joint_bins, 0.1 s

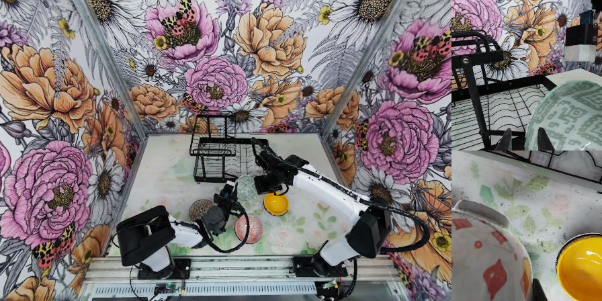R joints 39 90 79 -61 -5 27, 258 -78 174, 18 25 -95, 23 -95 -21, 6. L joints -62 88 21 70 -40 5, 266 32 200, 93 -37 3, -37 -93 -6, 20. Camera -129 70 892, 64 -1 -77, -1 -100 0

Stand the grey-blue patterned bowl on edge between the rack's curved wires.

128 128 128 128 128 128 0 127 129 130 126 124 127 56
